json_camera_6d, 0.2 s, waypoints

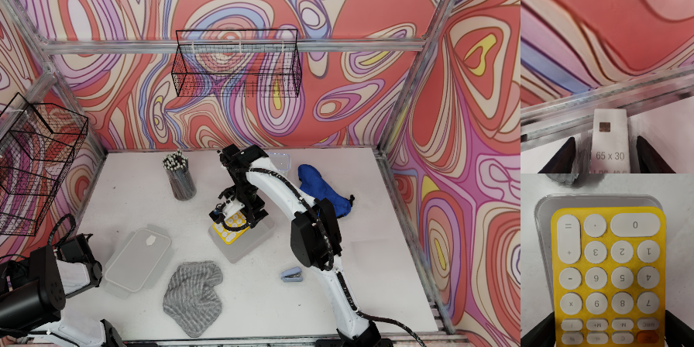R -52 125 913, -12 67 73, -64 -62 46, 87. L -593 299 904, -76 22 61, 27 -74 61, 53. Camera 905, -1 -63 -77
{"right": {"position": [-0.052, 0.125, 0.913], "rotation": [-0.762, 0.407, -0.503, -0.635, -0.617, 0.464], "gripper": 0.087}, "left": {"position": [-0.593, 0.299, 0.904], "rotation": [-0.587, -0.634, -0.504, 0.274, -0.741, 0.613], "gripper": 0.053}}

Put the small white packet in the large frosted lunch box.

{"right": {"position": [-0.052, 0.144, 0.941], "rotation": [-0.765, 0.405, -0.500, -0.632, -0.619, 0.466], "gripper": 0.059}, "left": {"position": [-0.598, 0.300, 0.914], "rotation": [-0.581, -0.638, -0.506, 0.293, -0.744, 0.601], "gripper": 0.054}}
